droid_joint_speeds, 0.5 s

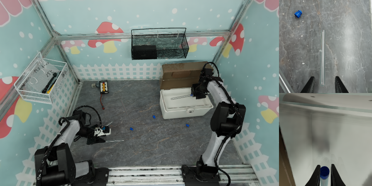R joints -7 114 99 -54 -7 74, 464 -352 137, 36 6 -93, -92 -13 -36, 13. L joints 11 75 42 -63 34 101, 184 247 85, 1 -56 -83, -100 -6 2, 34. Camera -108 29 884, 62 0 -78, -1 -100 -1

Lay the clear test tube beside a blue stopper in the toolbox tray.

[0.00, 0.00, 0.00, 0.00, 0.00, 0.00, 1.00, 0.00, 0.00, 0.00, 0.00, 0.00, 0.00, 0.64]
